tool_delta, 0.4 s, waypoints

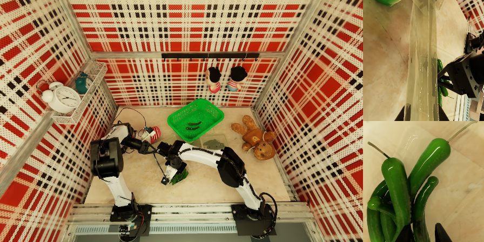R -29 839 320, -4 100 -4, -85 -1 52, 28. L -151 762 409, 85 52 -8, 36 -68 -63, 26. Camera 880, 0 77 64, 100 -1 0

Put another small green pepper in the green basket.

R494498530502497499499 L500500500500500500499
